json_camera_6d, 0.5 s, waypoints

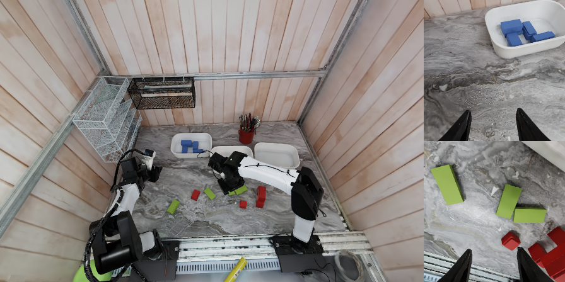R 84 225 828, 1 59 81, 89 -38 26, 53. L -284 135 893, 21 -18 96, 97 18 -18, 51. Camera 897, -2 -63 -78
{"right": {"position": [0.084, 0.225, 0.828], "rotation": [-0.463, -0.713, 0.526, 0.886, -0.381, 0.263], "gripper": 0.053}, "left": {"position": [-0.284, 0.135, 0.893], "rotation": [0.144, -0.966, -0.214, 0.966, 0.184, -0.179], "gripper": 0.051}}

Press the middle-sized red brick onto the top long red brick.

{"right": {"position": [-0.066, 0.237, 0.859], "rotation": [-0.897, -0.410, 0.165, 0.427, -0.708, 0.562], "gripper": 0.067}, "left": {"position": [-0.284, 0.135, 0.893], "rotation": [0.144, -0.966, -0.214, 0.967, 0.184, -0.179], "gripper": 0.052}}
